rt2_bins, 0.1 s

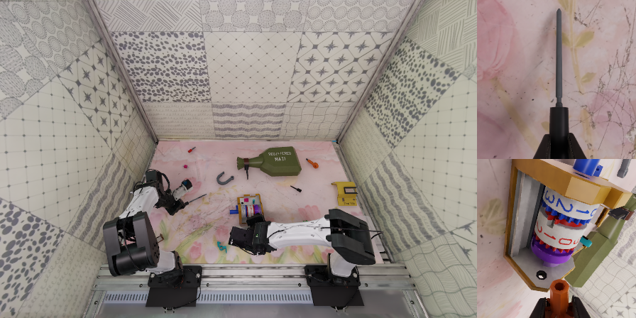R 198 -26 93, 79 -12 -61, 60 36 71, 22. L 266 318 70, 25 -32 -91, -73 -69 4, 14. Camera -128 62 882, 63 0 -77, 0 -100 0

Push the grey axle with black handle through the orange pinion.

0 124 132 126 139 119 129 255 123 121 129 123 126 114 255
